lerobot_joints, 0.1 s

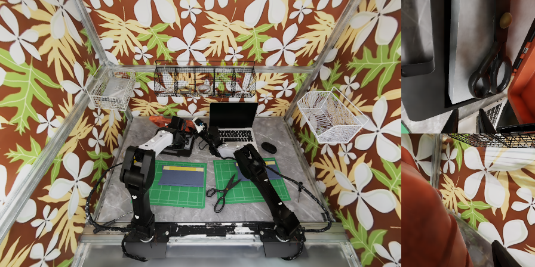R joints 33 153 108 51 -13 -10, 568 121 130, 69 71 9, 69 -70 20, 49. L joints -16 112 83 -33 3 -104, 455 169 83, 43 -17 -89, 90 -2 44, 24. Camera -115 68 878, 63 -1 -78, 0 -100 1
{"right_j1.pos": 33.4, "right_j2.pos": 153.3, "right_j3.pos": 108.3, "right_j4.pos": 51.4, "right_j5.pos": -12.7, "right_j6.pos": -9.7, "right_grip.pos": 52, "left_j1.pos": -15.6, "left_j2.pos": 112.1, "left_j3.pos": 83.0, "left_j4.pos": -32.6, "left_j5.pos": 3.0, "left_j6.pos": -103.7, "left_grip.pos": 25}

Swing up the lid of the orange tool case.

{"right_j1.pos": 32.7, "right_j2.pos": 153.0, "right_j3.pos": 109.7, "right_j4.pos": 51.9, "right_j5.pos": -11.3, "right_j6.pos": -8.9, "right_grip.pos": 51, "left_j1.pos": -15.7, "left_j2.pos": 113.1, "left_j3.pos": 84.4, "left_j4.pos": -31.8, "left_j5.pos": 2.8, "left_j6.pos": -104.3, "left_grip.pos": 25}
